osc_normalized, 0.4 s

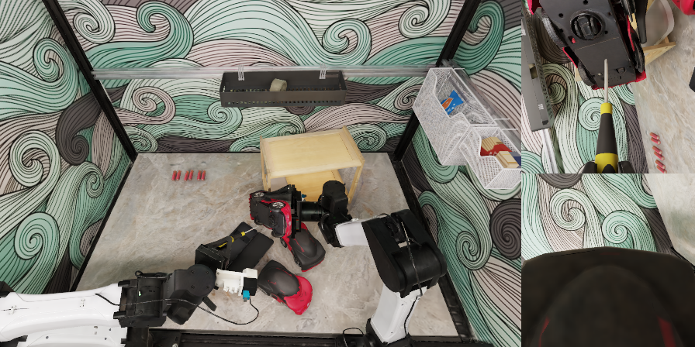R 314 -32 192, 3 100 -3, -47 -1 -88, 90. L 185 70 243, 88 -37 -30, -25 20 -95, 15. Camera -128 -43 859, 66 5 -75, 3 -100 -4

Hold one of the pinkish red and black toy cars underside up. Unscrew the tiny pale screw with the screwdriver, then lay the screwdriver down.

[0.000, 0.004, 0.000, 0.000, 0.000, 0.000, -0.48, 0.001, 0.001, -0.004, 0.000, 0.000, 0.000, 1.00]
